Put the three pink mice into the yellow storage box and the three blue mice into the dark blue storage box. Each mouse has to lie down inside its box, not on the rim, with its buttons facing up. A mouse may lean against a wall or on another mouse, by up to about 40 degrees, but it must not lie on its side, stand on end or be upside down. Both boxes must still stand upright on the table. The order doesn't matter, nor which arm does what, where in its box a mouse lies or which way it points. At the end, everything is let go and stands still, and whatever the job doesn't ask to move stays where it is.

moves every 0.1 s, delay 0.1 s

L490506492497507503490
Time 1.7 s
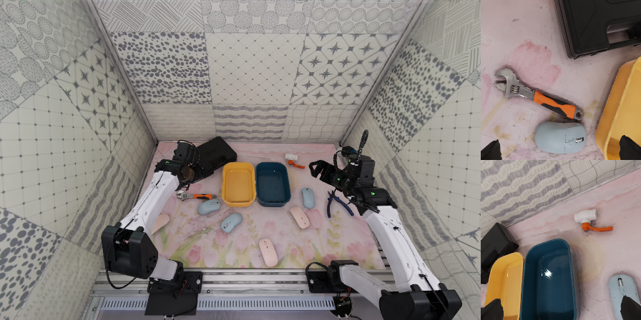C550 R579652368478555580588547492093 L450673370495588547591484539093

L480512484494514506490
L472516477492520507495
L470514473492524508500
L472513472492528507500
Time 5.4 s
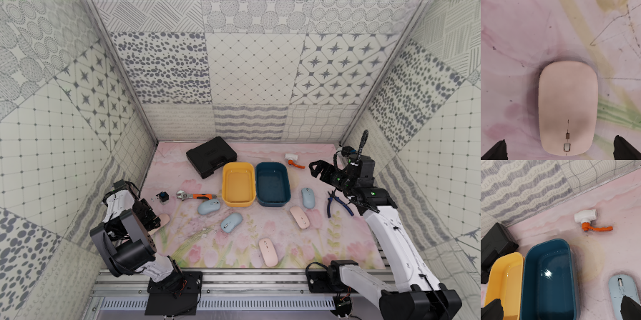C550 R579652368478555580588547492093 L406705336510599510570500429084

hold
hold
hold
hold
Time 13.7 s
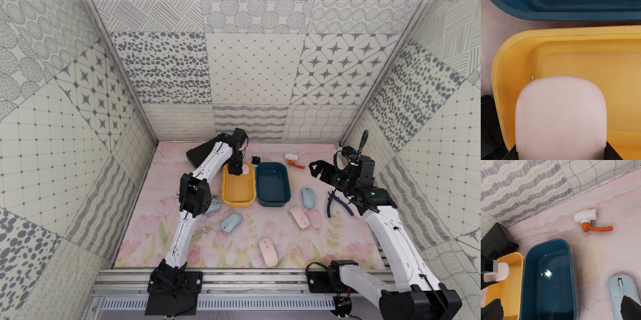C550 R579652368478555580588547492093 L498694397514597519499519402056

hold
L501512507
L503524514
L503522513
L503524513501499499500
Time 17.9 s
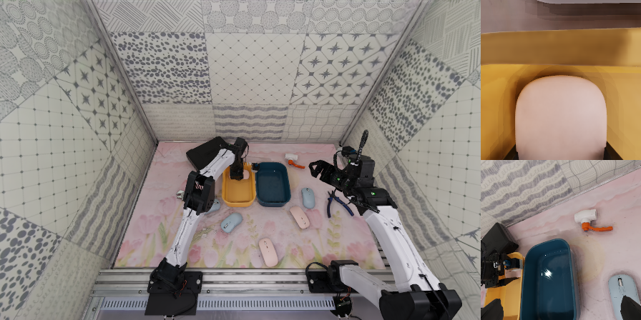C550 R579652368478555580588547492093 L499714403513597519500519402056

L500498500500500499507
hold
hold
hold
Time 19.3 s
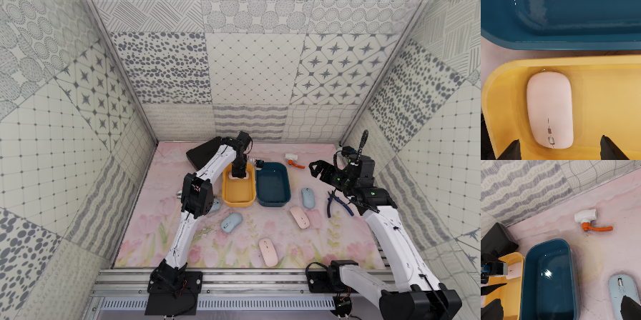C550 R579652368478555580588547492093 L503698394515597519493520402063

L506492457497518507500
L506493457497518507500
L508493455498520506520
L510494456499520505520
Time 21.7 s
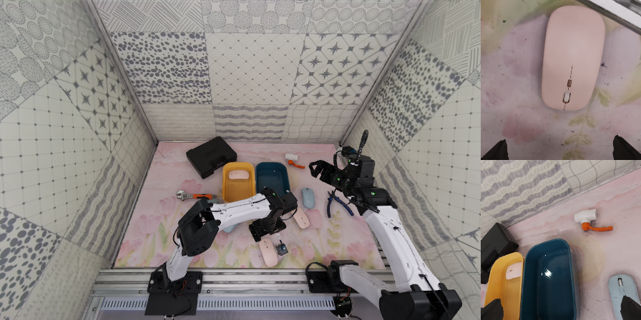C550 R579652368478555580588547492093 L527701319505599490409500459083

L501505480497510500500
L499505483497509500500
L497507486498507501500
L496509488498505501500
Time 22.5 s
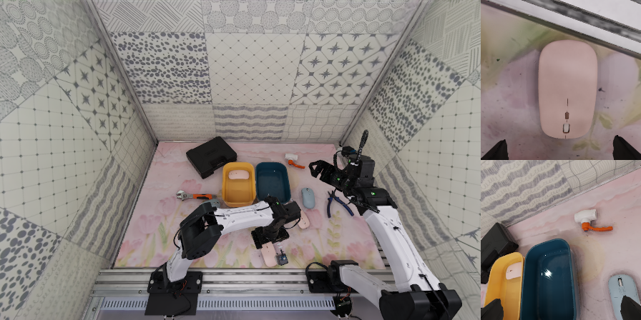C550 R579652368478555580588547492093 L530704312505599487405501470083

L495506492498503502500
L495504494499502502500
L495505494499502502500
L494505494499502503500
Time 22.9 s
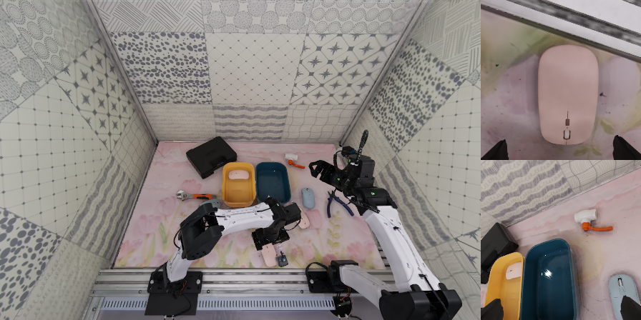C550 R579652368478555580588547492093 L530705311506599487405502470083

L494504494498502503500
L494503495499502503500
L494503496499501502500
L495503497
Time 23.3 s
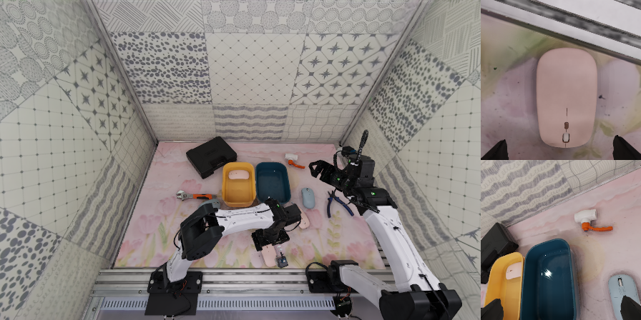C550 R579652368478555580588547492093 L530706310505599487404501471083

L496501498
hold
hold
hold
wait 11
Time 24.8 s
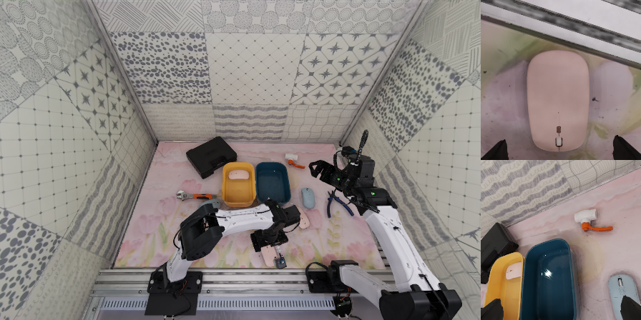C550 R579652368478555580588547492093 L529706310503599486404499472083

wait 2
L502509497
L503515494
L505520493
L507516496
L508516498
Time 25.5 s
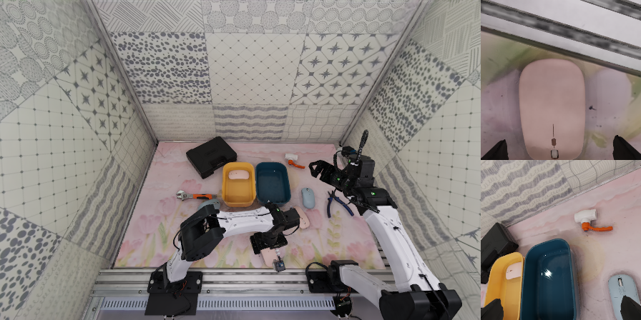C550 R579652368478555580588547492093 L528708308502599486404498473083

L506518500
L504520499
L504520498
L505520498
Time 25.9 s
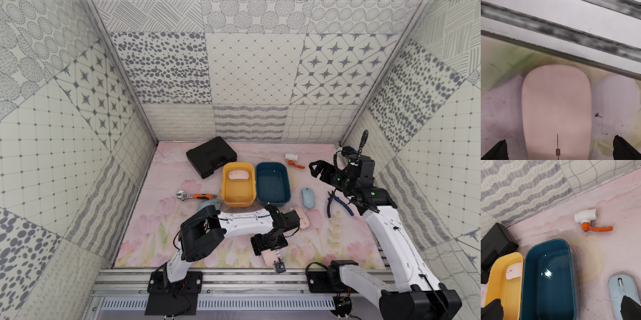C550 R579652368478555580588547492093 L529711307505599486404501473083

L504522498
L503523498499498502500
L502521499499498503493
L502518499499498503493
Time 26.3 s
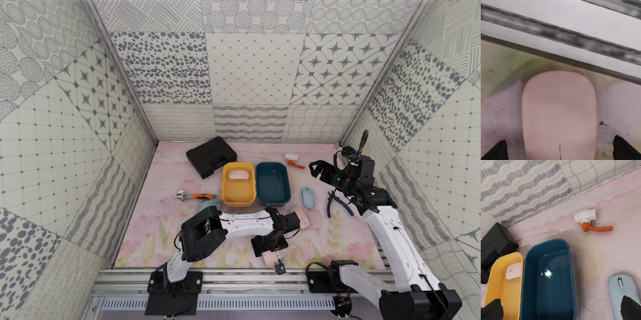C550 R579652368478555580588547492093 L530713307505599486404501473082

L502515499
L502514500
L502514500
L502514500
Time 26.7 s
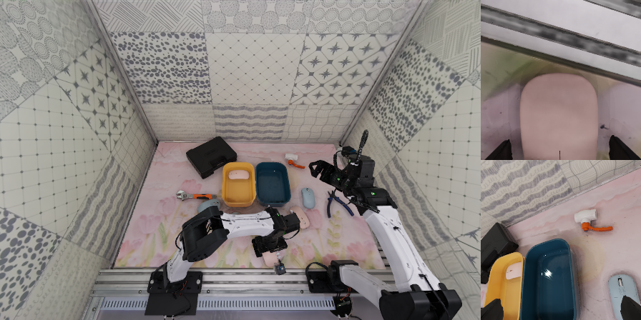C550 R579652368478555580588547492093 L530714306505599486404501473077

L502511500499498501474
L502506500500499500474
L502501500500500499486
L501500500500500500495
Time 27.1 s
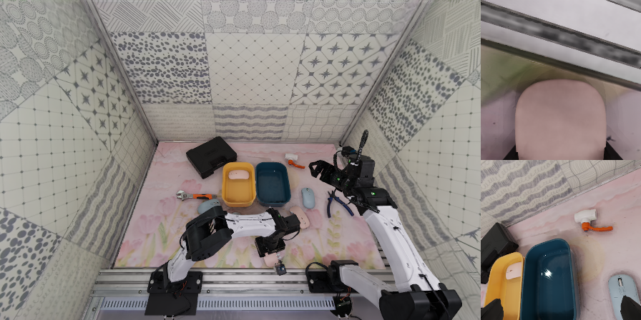C550 R579652368478555580588547492093 L530717306503599485404499472056

L501500500500500500495
L500500500500500500495
L501500500500500500505
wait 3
L499482504500498500500
L497463508501496500500
L493451518501489500500
L489444525502483500500
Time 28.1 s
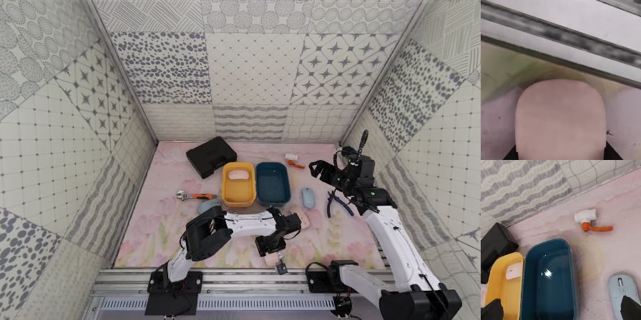C550 R579652368478555580588547492093 L531714307503599485405498470056

L481447535502479501500
L478452539502477501500
L480463531502482501500
L478469531502483501500
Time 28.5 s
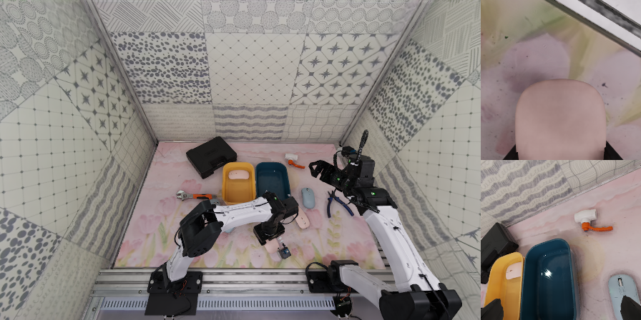C550 R579652368478555580588547492093 L528703317506599486412498452056

L478471534503482501500
L480470536504482500500
L480471542504481499500
L479473542504481500500
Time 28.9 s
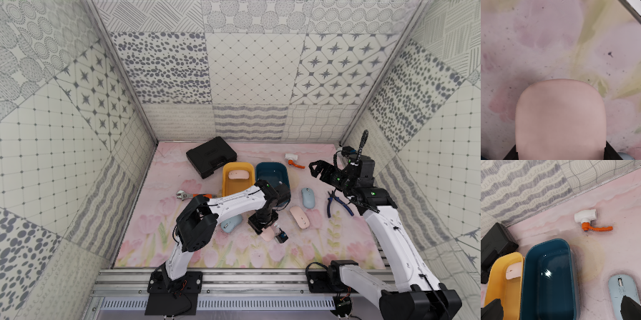C550 R579652368478555580588547492093 L523699326506599487422496437056

L479477539504482500500
L478480540504481501500
L477485540503481501500
L479487538502482502500
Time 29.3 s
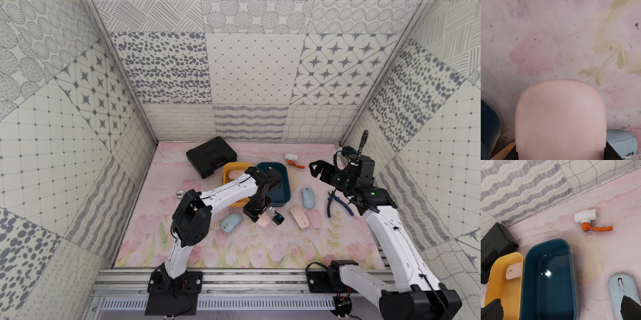C550 R579652368478555580588547492093 L519694338510599490436499423056

L479490541502481502500
L478493541501481502500
L478493537501482502500
L477492539501481502500
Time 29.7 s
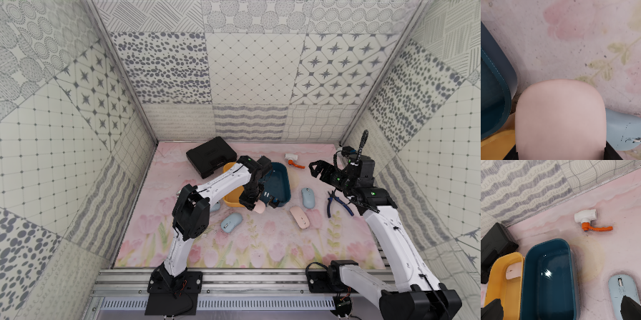C550 R579652368478555580588547492093 L514693351512599493452499412056

L478491540501481502500
L480492538501482502500
L478494538501481501500
L476495537500481502500
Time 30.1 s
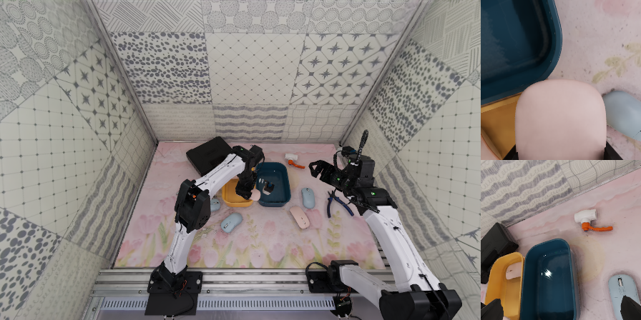C550 R579652368478555580588547492093 L510692362514599495467500406056

L477495535500482501500
L480497533500483501500
L482500525499486501500
L485500520499488501500
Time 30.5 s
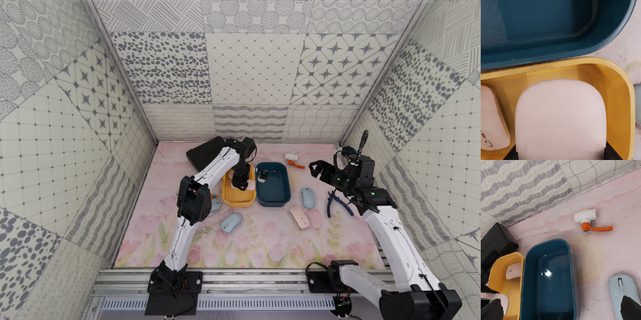C550 R579652368478555580588547492093 L505692373515599498485500401056

L487500516499490501500
L488498513500492501500
L490496510500493500500
L491497508501495500500
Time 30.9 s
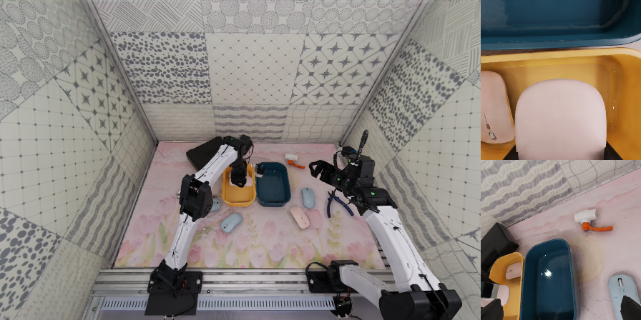C550 R579652368478555580588547492093 L502694379514599498496499400056

L492499508501497500500
L493501508
L493504509
L494503509
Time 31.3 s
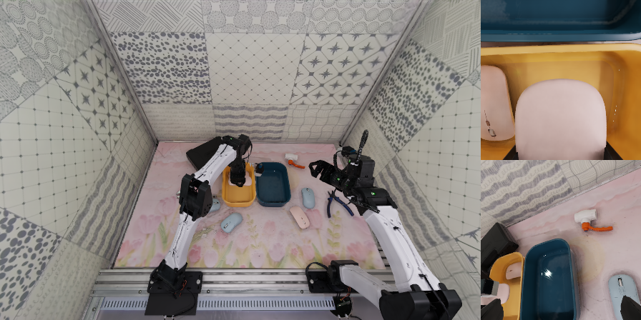C550 R579652368478555580588547492093 L501695380514599498498498400056

L494501508
L495499506
L495498505
L495498505
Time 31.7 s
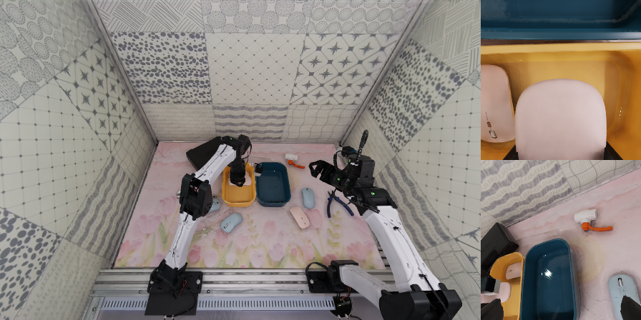C550 R579652368478555580588547492093 L501696381514599498499498400056

L495498504
L495498504
L497498503
L499498501
hold
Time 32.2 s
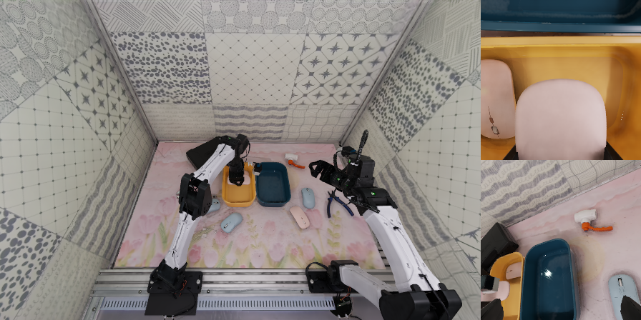C550 R579652368478555580588547492093 L499696382514599499500499400056

hold
hold
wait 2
L499511505500499500500
L499524509
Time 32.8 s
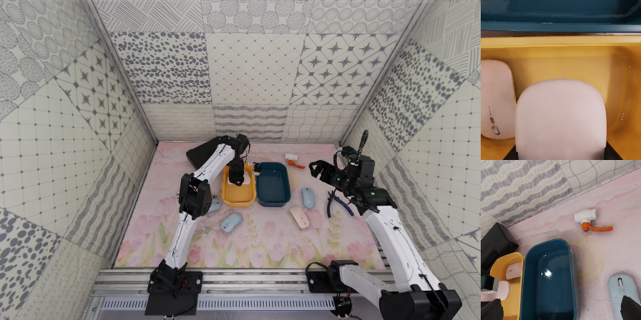C550 R579652368478555580588547492093 L499696382515599499499499400056

L498523508
L497531507
L497532506499498501500
L497532506
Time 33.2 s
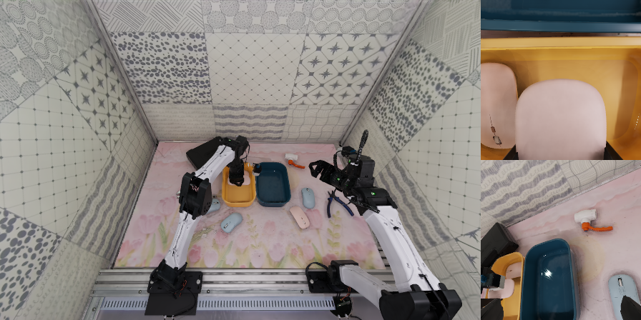C550 R579652368478555580588547492093 L499700384515599500500500400056

L498525505
L498522505
L498520503
L497520501
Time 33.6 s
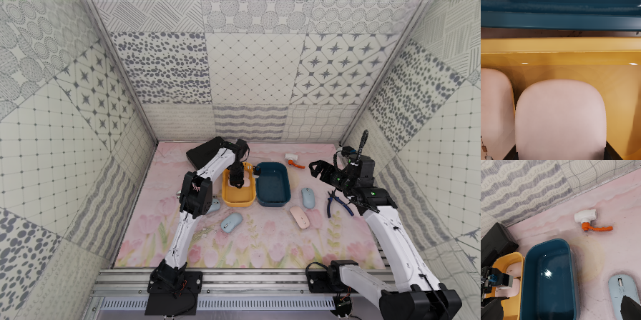C550 R579652368478555580588547492093 L500707385515599500500500400056

L496519501
L497518501
L496519501
L496519500
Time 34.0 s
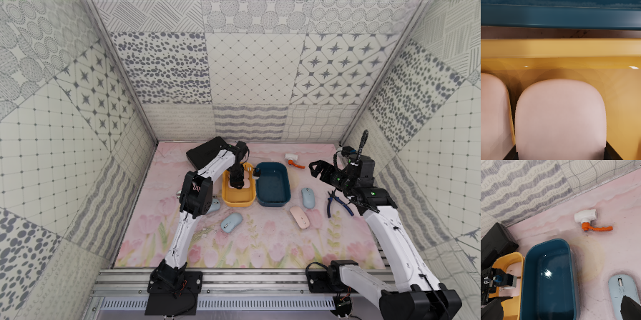C550 R579652368478555580588547492093 L500710386516599501500501400056

L496518500
L496515500
L496512499
L495511499
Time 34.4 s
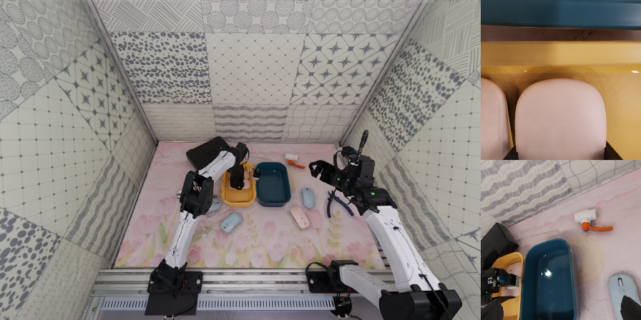C550 R579652368478555580588547492093 L500713386516599501500501400056

L495510498
L495510498498499502500
L496509498
L497506498
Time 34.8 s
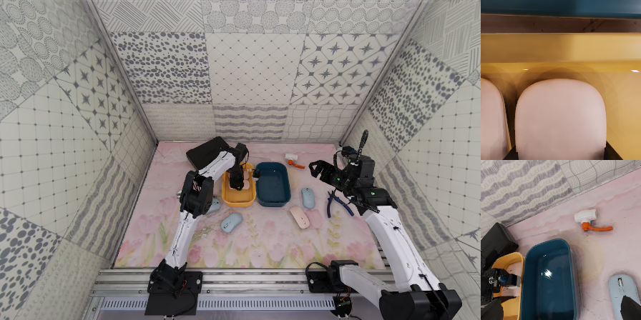C550 R579652368478555580588547492093 L499714386515599500501500400056

L498503499
hold
hold
hold
L499499500500500500514
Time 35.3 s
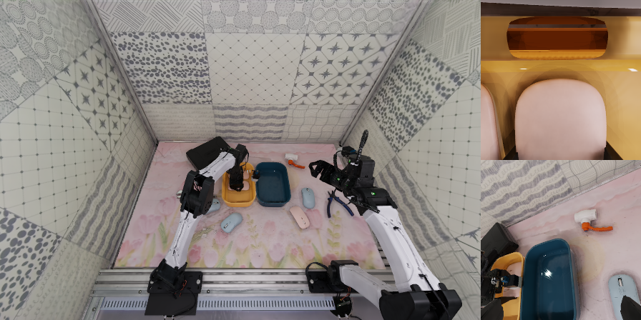C550 R579652368478555580588547492093 L499715386514599499501499400056

L499499500500500500507
hold
hold
hold
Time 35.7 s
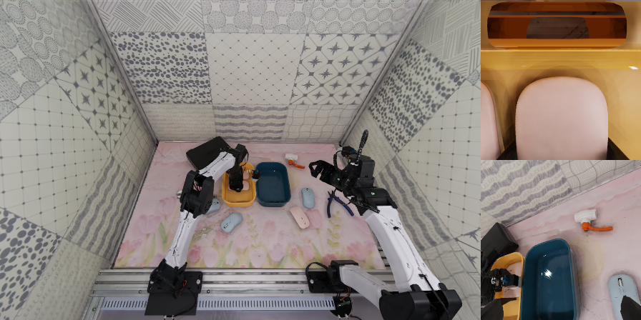C550 R579652368478555580588547492093 L498716386514599499501499400063

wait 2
L500480496
L499461492
L497451485500499499500
L497443480503498498500
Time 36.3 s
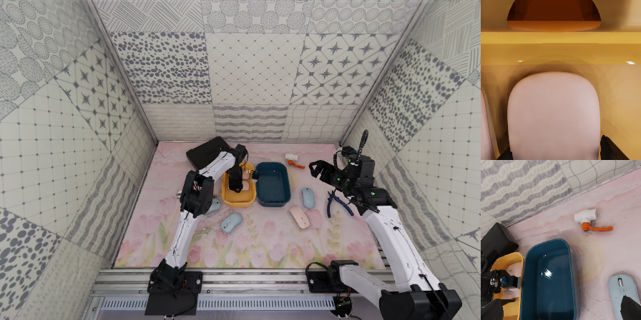C550 R579652368478555580588547492093 L498714384513599497501497400063

L495445470505492496500
L493453462506486495500
L496468471505486495500
L501478476507484493500
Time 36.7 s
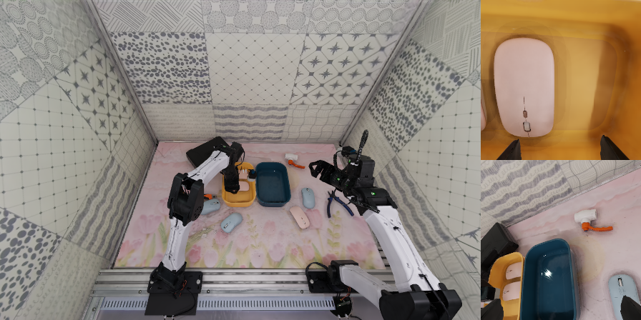C550 R579652368478555580588547492093 L493701374514599499509498400063

L501485475508481492500
L500488476507483493500
L502484477509482491500
L503484480512480489500
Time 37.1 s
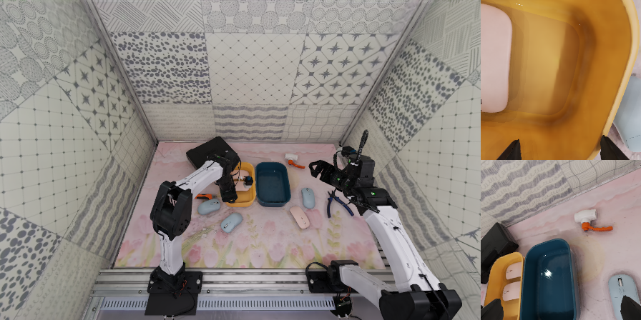C550 R579652368478555580588547492093 L490700362517599503524499403063

L502488480510482491500
L501489478509481490500
L503490479510480489500
L501493481508482490500
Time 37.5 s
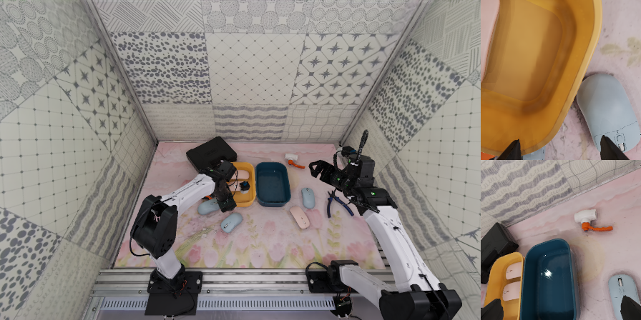C550 R579652368478555580588547492093 L488700351521597512540502408063

L502493480508482489500
L503494484509482488500
L502497481508483489500
L504494491507487491500
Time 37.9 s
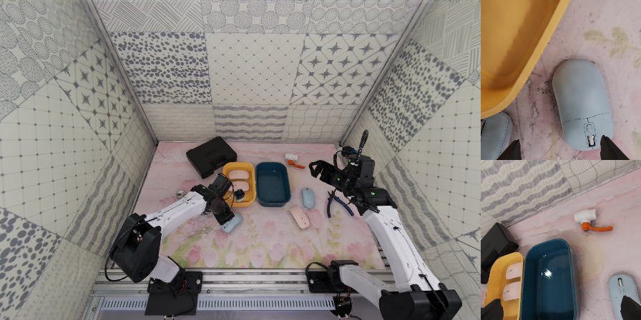C550 R579652368478555580588547492093 L486702340525595519554502416063

L507494498507488491520
L507497500506489492520
L506500496505490493512
L506497498505491493500
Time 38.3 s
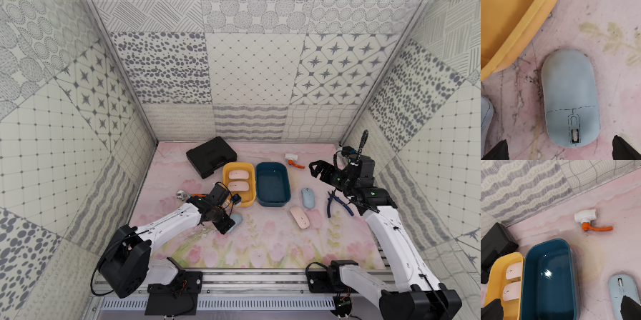C550 R579652368478555580588547492093 L485704335528593523563501422082

L506494502506493494500
L507495505506495494500
L508497506506497495500
L508499506505498496500
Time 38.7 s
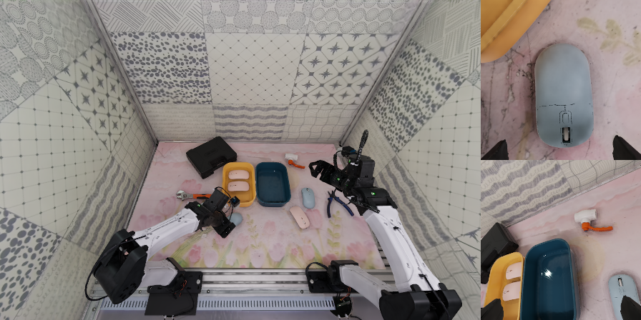C550 R579652368478555580588547492093 L485705333529592525567499426083

L509499506505498496500
L509498507505498497500
L508497506504498497500
L506496507504499498500
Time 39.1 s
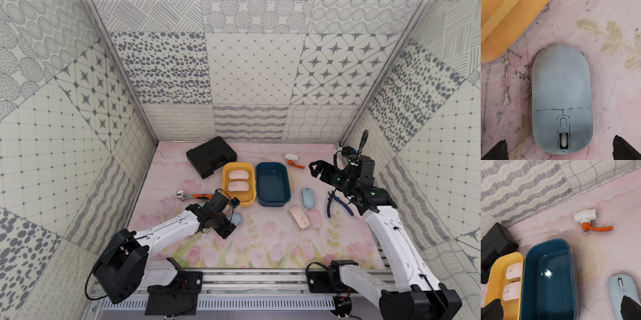C550 R579652368478555580588547492093 L486707333530591527568500426083

L505496506503499498500
L505496505503499498500
L505496505503499498500
L504497504503500498500
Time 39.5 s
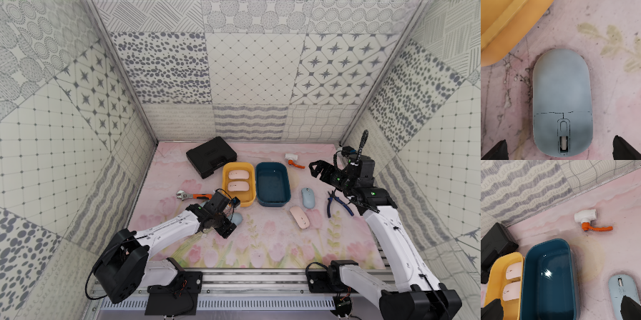C550 R579652368478555580588547492093 L487706334531591528568500427083

L503498503
L501498502
hold
hold
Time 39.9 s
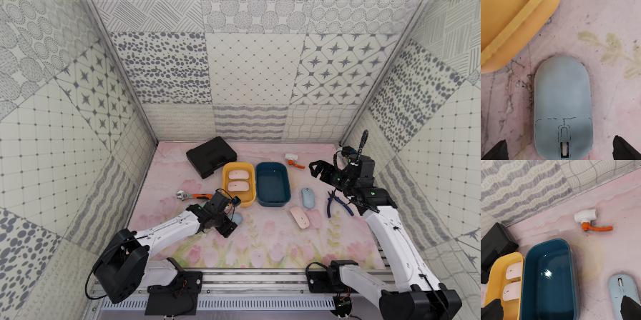C550 R579652368478555580588547492093 L488706335532590530568500427083

hold
L504505503500499500500
L508512506
L510517508500497500500
L510518508500497500500
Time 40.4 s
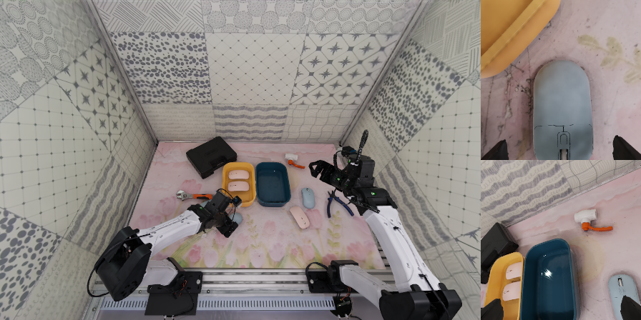C550 R579652368478555580588547492093 L489708336532590530568501427083

L508514508500497500500
L506508507
L505507506
L505506506
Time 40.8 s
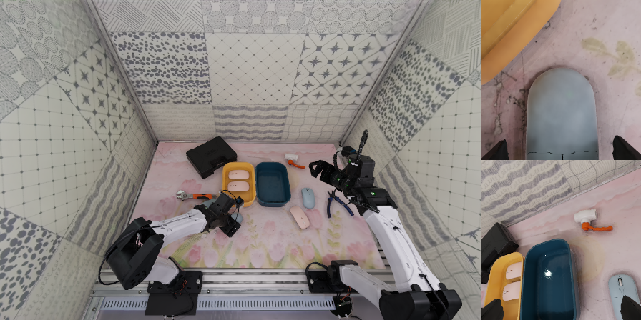C550 R579652368478555580588547492093 L491712337530590530570501428083

L505508505
L504509505
L504509505
L504508504
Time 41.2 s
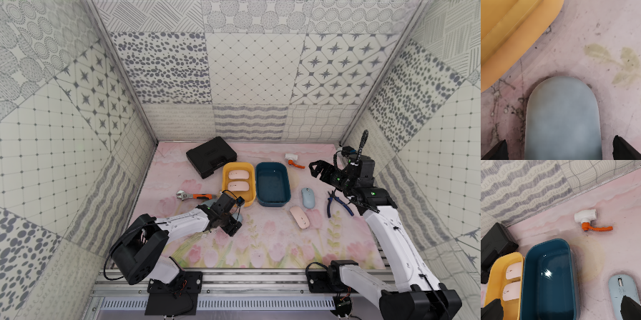C550 R579652368478555580588547492093 L492714339530590531570501429083

L503506502500499500494
L501503501500499500494
L500503500
L499503500
